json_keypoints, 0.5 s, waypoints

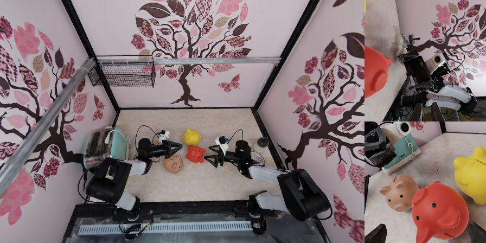R 260 -96 139, 37 89 -26, 83 -44 -35, 89. L 269 65 198, 20 -98 -1, -7 -2 100, 9. Camera -135 62 883, 65 -1 -76, -2 -100 0
{"right": {"points": [216.1, -202.8, 170.5, 215.0, -71.5, 158.6, 305.3, -119.6, 120.4]}, "left": {"points": [245.5, 182.5, 199.1, 268.3, 64.6, 212.7, 270.4, 65.2, 184.2]}}

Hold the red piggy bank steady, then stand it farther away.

{"right": {"points": [209.6, -211.5, 145.9, 202.8, -84.9, 109.8, 304.3, -124.9, 115.6]}, "left": {"points": [245.5, 182.5, 199.1, 268.4, 64.6, 212.1, 270.3, 65.2, 184.6]}}
